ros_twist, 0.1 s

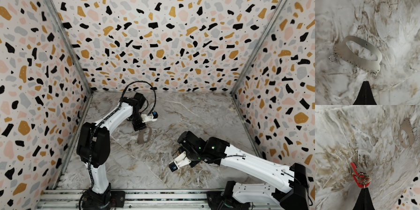R 169 -78 151, 32 27 -91, 74 52 42, 2. L 344 135 111, 6 -21 -98, -94 -34 2, 0. Camera -121 57 875, 64 -1 -76, 0 -100 2

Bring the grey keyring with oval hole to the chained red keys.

right_twist: {linear: {x: -0.004, y: 0.003, z: -0.004}, angular: {x: 0.00, y: 0.00, z: 0.00}}
right_gripper: {position: 0.000}
left_twist: {linear: {x: -0.025, y: 0.011, z: 0.031}, angular: {x: 0.00, y: 0.00, z: 0.00}}
left_gripper: {position: 0.000}
